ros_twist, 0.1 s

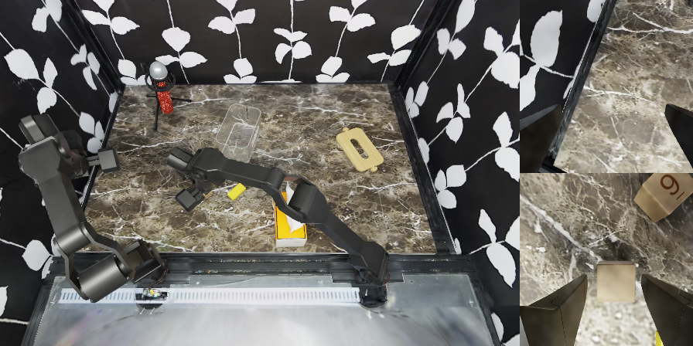R 246 176 31, 19 20 -96, 73 -68 0, 44. L 228 464 200, 41 28 -87, 34 -93 -14, 86. Camera -152 -13 859, 49 1 -87, 0 -100 -1

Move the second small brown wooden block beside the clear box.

right_twist: {linear: {x: 0.001, y: -0.002, z: -0.004}, angular: {x: 0.00, y: 0.00, z: 0.00}}
right_gripper: {position: 0.000}
left_twist: {linear: {x: 0.000, y: 0.000, z: 0.000}, angular: {x: 0.00, y: 0.00, z: 0.00}}
left_gripper: {position: 0.086}
